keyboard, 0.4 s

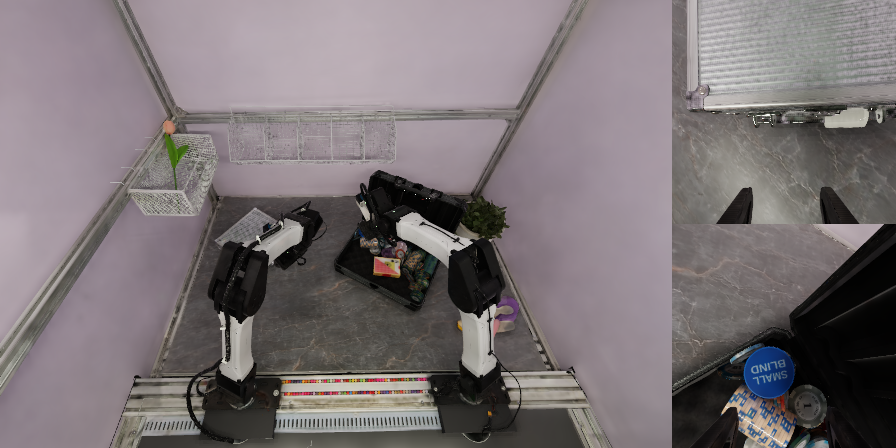R 121 754 604, -11 81 58, 87 -20 45, 54. L -184 798 494, -47 87 17, 60 17 79, 44. Camera 879, 0 78 63, 100 0 0

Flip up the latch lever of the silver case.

R> a4 f19 w7 k1 e3 z3 L> d1 r1 w1
